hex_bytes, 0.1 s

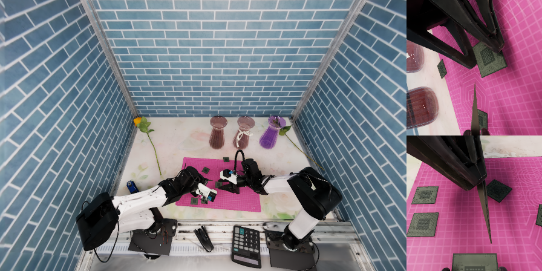R 88 830 358, -88 46 6, 8 2 100, 35. L 10 793 361, 61 63 48, -34 76 -56, 6. Camera 887, 0 77 64, 100 0 0

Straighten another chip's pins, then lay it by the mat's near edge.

8067E980F8117FF7F8FFF80C8198017EB805808FFF
